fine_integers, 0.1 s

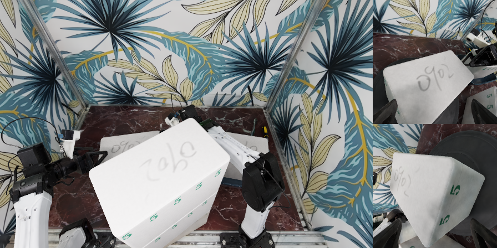R 325 30 203, 6 77 -64, 37 -61 -70, 94. L 253 262 266, 72 -59 -37, -43 -80 42, 93. Camera -109 -55 877, 63 -1 -78, 0 -100 2
32463,3022,20285,-22419,-4009,-2634,9380,25306,26249,26647,21751,-2291,12452,9335

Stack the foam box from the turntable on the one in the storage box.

32089,3751,19703,-22350,-3784,-2256,9380,26830,28888,26517,20800,-1256,13369,9380
